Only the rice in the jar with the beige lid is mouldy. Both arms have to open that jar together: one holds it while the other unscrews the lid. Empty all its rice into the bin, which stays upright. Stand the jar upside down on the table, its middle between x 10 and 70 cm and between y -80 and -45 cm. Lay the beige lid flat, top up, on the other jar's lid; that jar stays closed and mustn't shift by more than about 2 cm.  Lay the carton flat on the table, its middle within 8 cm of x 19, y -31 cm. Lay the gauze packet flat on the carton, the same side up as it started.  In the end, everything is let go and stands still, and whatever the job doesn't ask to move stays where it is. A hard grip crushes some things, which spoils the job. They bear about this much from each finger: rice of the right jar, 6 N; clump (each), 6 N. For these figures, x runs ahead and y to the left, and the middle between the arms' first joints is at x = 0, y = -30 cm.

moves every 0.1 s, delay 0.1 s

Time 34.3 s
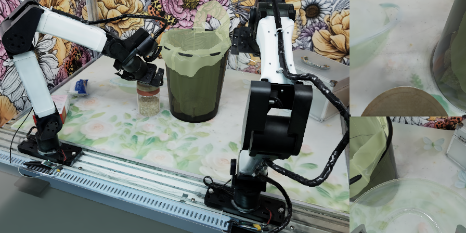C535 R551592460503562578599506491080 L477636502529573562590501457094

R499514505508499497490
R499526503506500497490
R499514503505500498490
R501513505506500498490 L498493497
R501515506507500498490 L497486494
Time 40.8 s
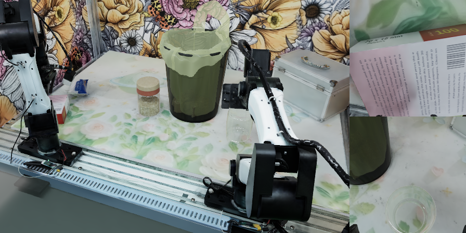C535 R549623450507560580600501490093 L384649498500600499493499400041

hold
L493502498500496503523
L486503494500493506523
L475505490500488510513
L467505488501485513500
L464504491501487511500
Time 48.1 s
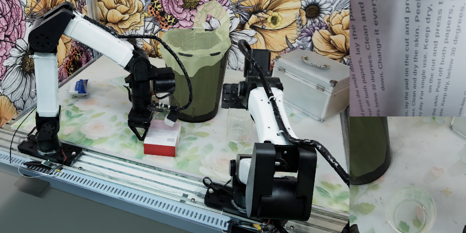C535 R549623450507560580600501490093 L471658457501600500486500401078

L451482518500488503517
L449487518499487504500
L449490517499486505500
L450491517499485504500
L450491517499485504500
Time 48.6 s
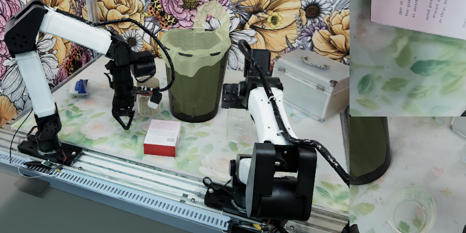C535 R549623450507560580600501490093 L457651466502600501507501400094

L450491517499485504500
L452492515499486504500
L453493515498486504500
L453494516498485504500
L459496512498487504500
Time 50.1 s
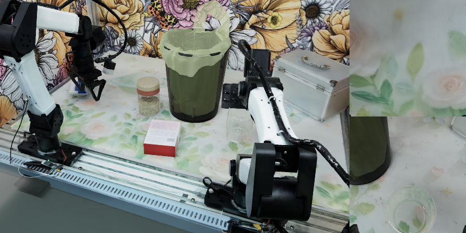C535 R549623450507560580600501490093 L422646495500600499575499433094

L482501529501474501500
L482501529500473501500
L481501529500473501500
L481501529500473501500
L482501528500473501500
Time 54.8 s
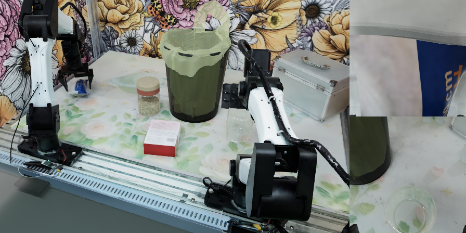C535 R549623450507560580600501490093 L401664533501600498597500525084

L499501500500501500495
L499500500500500500495
L499499500500500500495
L500499500500500500495
L500499500500500500495
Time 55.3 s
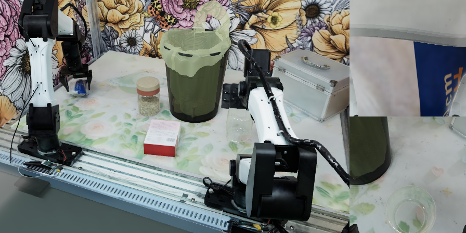C535 R549623450507560580600501490093 L401664533500600498597500524076

L500499500500500500495
L500499500500500500495
L500500500500500500495
L500499500500500500495
L500499500500500500495
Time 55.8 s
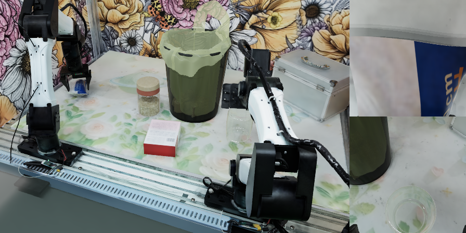C535 R549623450507560580600501490093 L401664533500600498597500524070

L500499500500500500495
L500499500500500500508
L503489496
L506478491
L514462479
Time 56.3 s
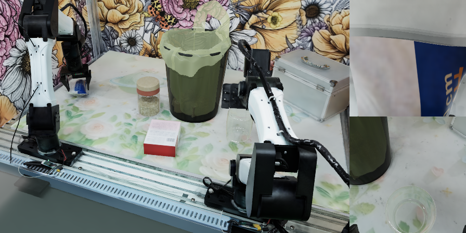C535 R549623450507560580600501490093 L401664532500600497597500524070

L522447470
L528450464
L529464459
L526480455498499500500
L517490467497498500500
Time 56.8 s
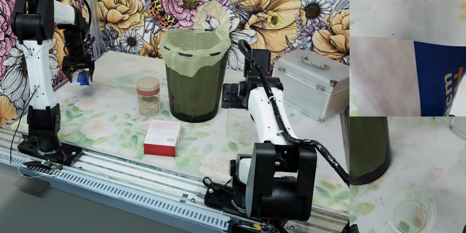C535 R549623450507560580600501490093 L410649521500600500598500521070

L518490469
L521488470
L524486462
L520487471
L518488472501497499500
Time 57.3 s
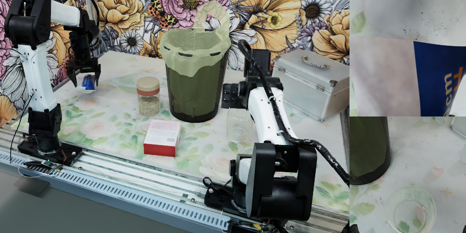C535 R549623450507560580600501490093 L419645508500600498598501519070

L520490469
L523489462500498500500
L519489469
L518490471500497500500
L519492469500496500500
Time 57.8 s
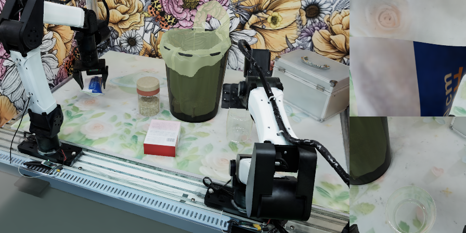C535 R549623450507560580600501490093 L427642498500600499598500518070

L524492462499497500500
L518492470500497500500
L518492472500496499500
L520494471499495500500
L526494465499497500500
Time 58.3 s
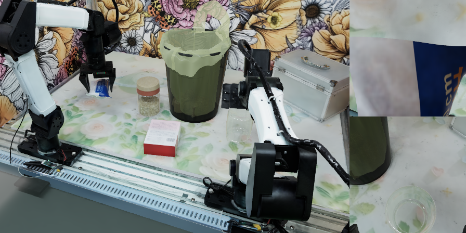C535 R549623450507560580600501490093 L436640488499600499599501516070

L519495472499496500500
L520494475500495499500
L524494475500495499500
L531494470500497499500
L524493478500496499500
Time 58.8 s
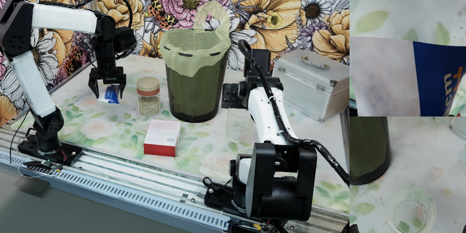C535 R549623450507560580600501490093 L447640476498600499599502512070

L526495482500495499500
L530496482500495499500
L537497477500497499500
L528497482500497499500
L529498485500496498500
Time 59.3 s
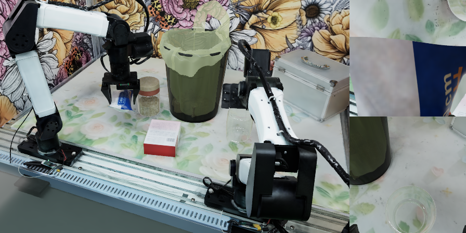C535 R549623450507560580600501490093 L459640467497600499599503510070

L533498485500496498500
L542499482500497498500
L533499484500498498500
L532499485500497498500
L533498483500497498500
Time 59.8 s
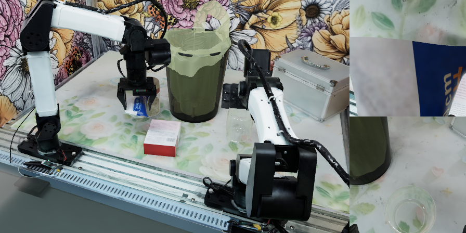C535 R549623450507560580600501490093 L470641462497600499599503510070

L541499481500498498500
L530499483
L527504484
L525507485499498499500
L528509485
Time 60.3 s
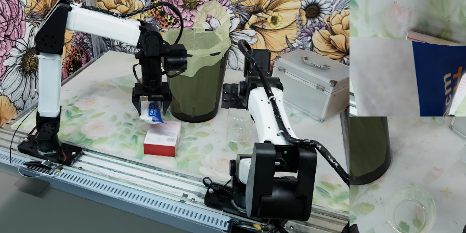C535 R549623450507560580600501490093 L483642457498600500599502510070

L525508486
L516509490
L509510494
L505511496
L502514496
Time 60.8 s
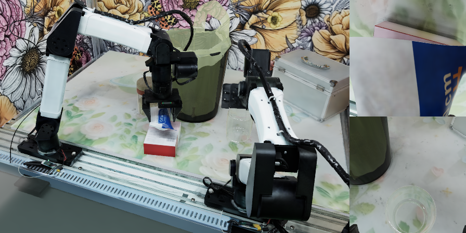C535 R549623450507560580600501490093 L489646454499600500600501510070

L500514496
L500511496
L500511495
L500511495
L499513495
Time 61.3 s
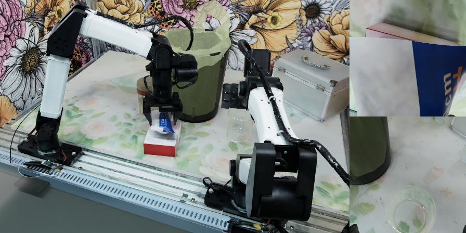C535 R549623450507560580600501490093 L489650454500600500600500510070

L500511495
L500508495
L500505495
L499504495
L498504495
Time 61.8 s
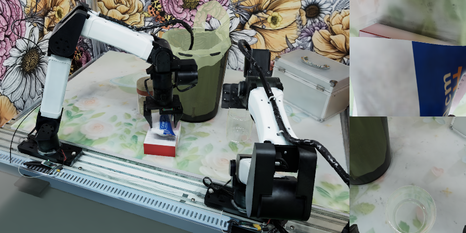C535 R549623450507560580600501490093 L490652454500600500599500510070

L498503496
L498503496
L499501498
hold
hold
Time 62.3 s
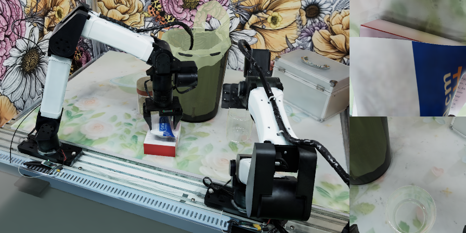C535 R549623450507560580600501490093 L489653453499600499599501511070

hold
L500500500500501501525
L500500500500501501525
L500500500500501501514
hold
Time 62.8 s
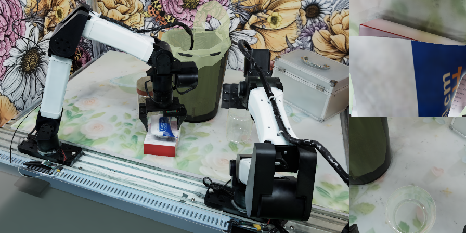C535 R549623450507560580600501490093 L489653453498600499599502511094

L500497500
L501497500
L501486500
L502476500
L500459498
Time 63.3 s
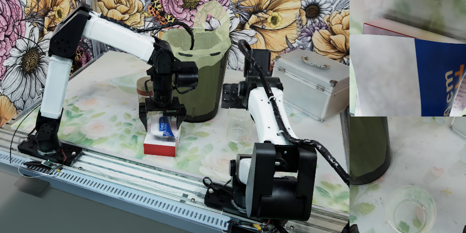C535 R549623450507560580600501490093 L489651453498600499599502511094

L496448496
L490446492
L486449488
L484465491
L486479495
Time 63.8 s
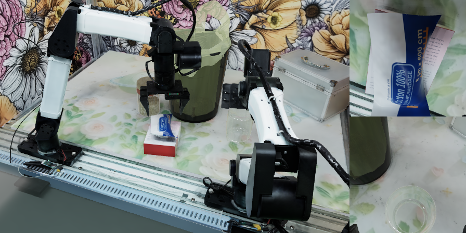C535 R549623450507560580600501490093 L490634450499600499600501508094

L489489499
L494492500
L496492501501498498500
L497492501501498497500
L498492501501498497500
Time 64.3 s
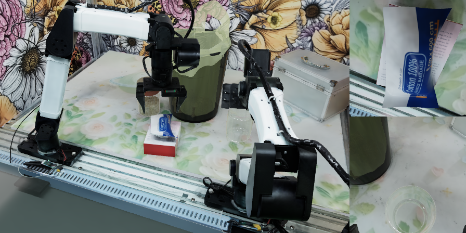C535 R549623450507560580600501490093 L488633449497600499600503509094

L498495501
hold
L499504501
L500503501
L501502501
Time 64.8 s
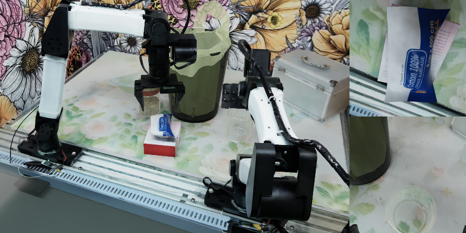C535 R549623450507560580600501490093 L487631449499600499599501511094

L501502501
L501502501
L501501501
L502501501
hold
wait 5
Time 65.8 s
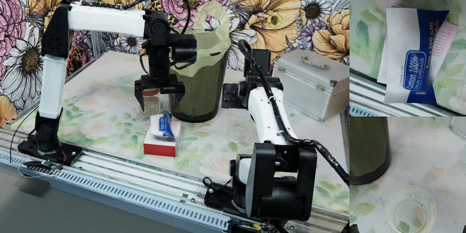C535 R549623450507560580600501490093 L487631450499600499599501511094

hold
hold
hold
hold
hold
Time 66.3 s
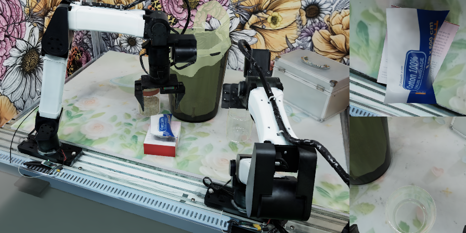C535 R549623450507560580600501490093 L487631450499600499599501511094

hold
hold
hold
hold
hold
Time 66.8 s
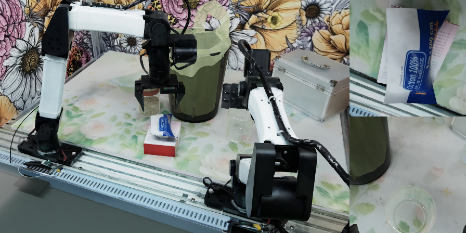C535 R549623450507560580600501490093 L487631450499600499599501511094

done
